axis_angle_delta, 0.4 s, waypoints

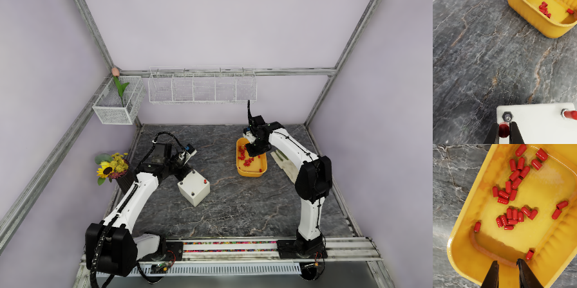R 415 -132 125, 21 13 -97, 41 -91 -4, 21. L 312 180 171, 48 -50 -72, -73 -68 -1, 8. Camera -124 60 877, 63 -1 -78, -2 -100 0

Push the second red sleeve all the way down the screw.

right position: 0.4 -1.7 -2.6; rotation: -0.69 0.62 -0.37 4.0; gripper: 2.1
left rotation: -0.20 0.89 -0.40 0.1; gripper: 0.3
